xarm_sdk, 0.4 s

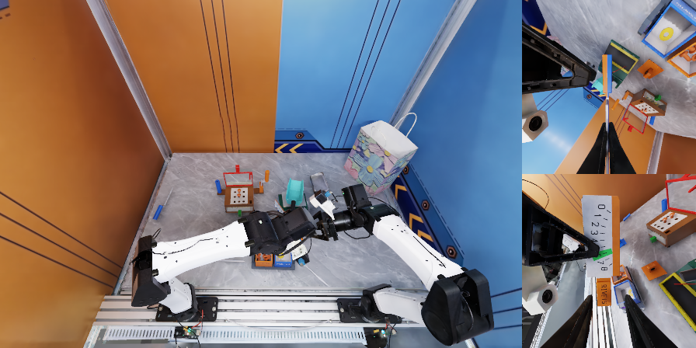R 201 -92 213, -5 92 -38, 83 -17 -54, 42. L 208 -23 254, 66 -25 -71, -27 81 -53, 3. Camera -124 54 879, 64 1 -76, 1 -100 0
right.set_servo_cartesian([200.9, -92.0, 213.3, -125.4, -48.8, 31.5])
right.set_gripper_position(387)
left.set_servo_cartesian([208.4, -22.8, 253.9, -143.6, 27.6, -142.9])
left.set_gripper_position(25)

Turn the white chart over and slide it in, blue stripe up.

right.set_servo_cartesian([221.5, -120.0, 250.0, -114.4, -52.7, 17.2])
right.set_gripper_position(392)
left.set_servo_cartesian([210.4, -19.9, 302.8, -135.7, 16.0, -130.7])
left.set_gripper_position(0)
